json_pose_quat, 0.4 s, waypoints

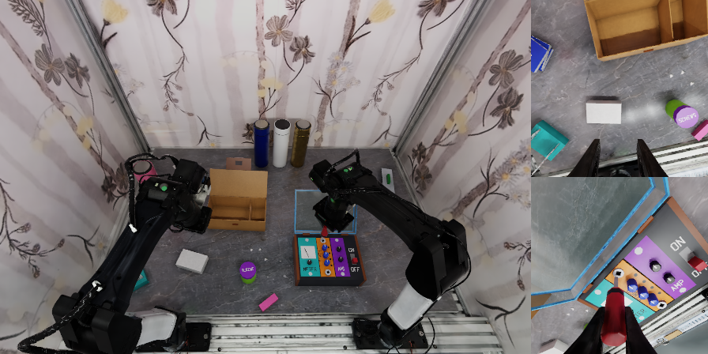R 270 -145 150, -2 0 -100, -77 -64 1, 20. L 250 238 211, 24 -6 -97, -26 -96 0, 35. Camera -116 62 882, 62 -2 -78, -1 -100 1
{"right": {"position": [0.270, -0.145, 0.150], "rotation": [0.002, 0.905, -0.425, -0.009], "gripper": 0.020}, "left": {"position": [0.250, 0.238, 0.211], "rotation": [0.015, 0.983, -0.132, 0.126], "gripper": 0.035}}

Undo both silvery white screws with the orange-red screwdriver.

{"right": {"position": [0.270, -0.150, 0.148], "rotation": [0.005, 0.905, -0.426, -0.006], "gripper": 0.007}}
